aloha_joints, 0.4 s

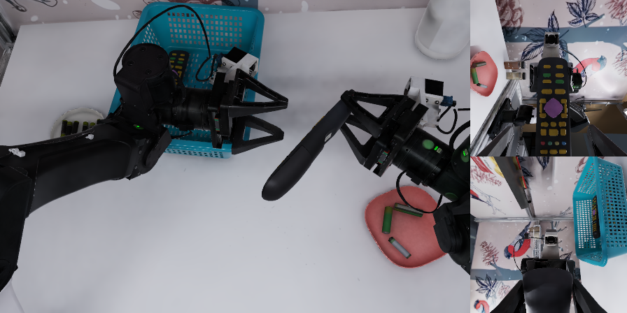R joints 7 74 29 45 -43 91, 343 -146 243, 63 78 -1, -2 0 -100, 46. L joints -27 110 65 47 71 -94, 330 -46 239, -14 -99 -1, 3 -1 100, 71. Camera 10 -15 724, 47 4 -88, 3 -100 -3
[-0.467, 1.915, 1.129, 0.824, 1.232, -1.635, 0.82, 0.121, 1.293, 0.513, 0.784, -0.751, 1.580, 0.54]

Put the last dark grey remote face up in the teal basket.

[-0.467, 1.915, 1.129, 0.824, 1.232, -1.635, 0.83, 0.119, 1.293, 0.516, 0.771, -0.748, 1.572, 0.01]
